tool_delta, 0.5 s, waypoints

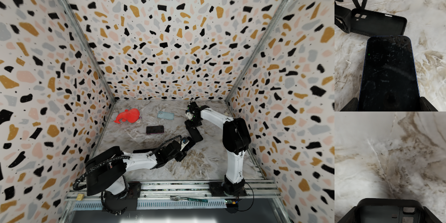R 202 746 464, -6 99 14, 94 1 35, 74. L 108 709 275, 62 61 50, 62 2 -78, 71. Camera 794, 1 77 64, 100 -1 0

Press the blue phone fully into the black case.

R561525511493500538482 L558479532544502467485
